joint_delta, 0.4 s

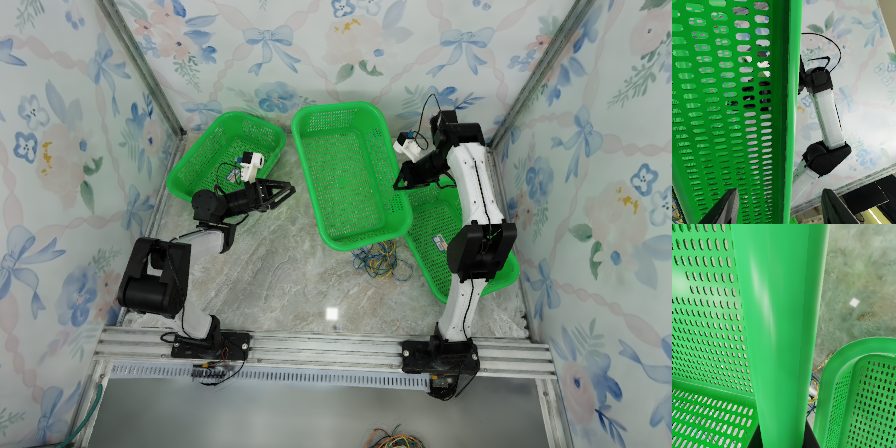R joints 6 118 123 -87 -31 -19, 403 -179 223, 5 52 -85, 45 -77 -44, 15. L joints -7 93 39 78 65 -91, 335 108 291, 26 -95 18, -39 7 92, 53. Camera -125 -18 998, 46 1 -89, 4 -100 2

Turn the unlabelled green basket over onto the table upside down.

R501506499499502502485 L451514540449457547499
